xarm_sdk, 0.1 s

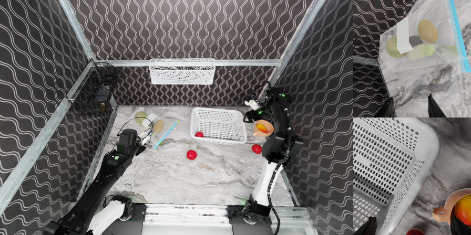R 485 -393 178, 31 19 -93, 42 -91 -5, 84. L 311 255 219, 81 0 -59, -46 -63 -63, 40. Camera -97 38 884, 64 2 -77, 2 -100 -1
right.set_servo_cartesian([485.0, -393.3, 178.1, -177.2, -21.4, 23.5])
right.set_gripper_position(762)
left.set_servo_cartesian([311.0, 254.9, 218.7, -133.3, -30.6, -64.1])
left.set_gripper_position(362)

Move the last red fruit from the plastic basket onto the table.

right.set_servo_cartesian([467.3, -308.7, 177.0, -167.1, -18.8, 20.6])
right.set_gripper_position(766)
left.set_gripper_position(363)
